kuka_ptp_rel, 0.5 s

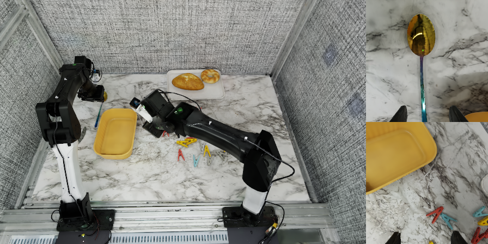R joints 53 102 91 -40 9 -11, 308 58 199, 51 38 -77, 80 -55 25, 46. L joints 6 136 125 -64 2 8, 517 341 77, 24 -1 -97, -7 -100 0, 44. Camera -158 -32 886, 56 -3 -83, -2 -100 2

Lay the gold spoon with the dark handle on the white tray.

R: PTP_REL {A1 0.03, A2 0.05, A3 0.12, A4 0.11, A5 0.11, A6 0.08}
R: GRIP(45.1)
L: PTP_REL {A1 0.12, A2 0.06, A3 -0.29, A4 -0.01, A5 0.39, A6 0.12}
L: GRIP(44.9)
